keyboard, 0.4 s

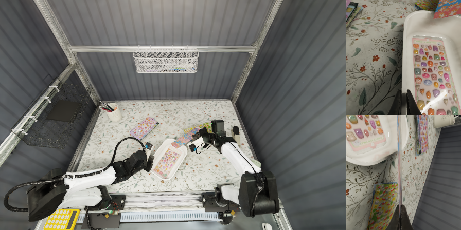R 126 737 442, -62 61 49, -38 -78 50, 2. L -123 811 339, 45 65 61, 85 -10 -51, 6. Camera 876, 0 77 64, 100 0 0

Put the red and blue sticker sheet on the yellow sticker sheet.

R> d33 f15 w27 i2 e6 j1 x2 L> x6
